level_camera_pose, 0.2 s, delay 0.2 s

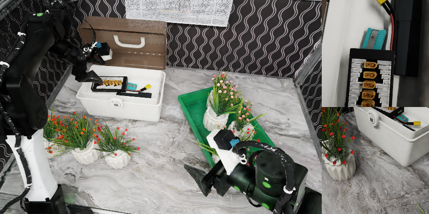R 104 477 223, -65 37 66, 71 0 70, 100. L -215 501 555, 57 80 19, 1 22 -98, 79. Camera 720, 0 79 62, 100 0 0
R526619306435537566571500570100 L446625389557580519501522402079

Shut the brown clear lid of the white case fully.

R526619306434537566571500570100 L459618388556573539536521409045
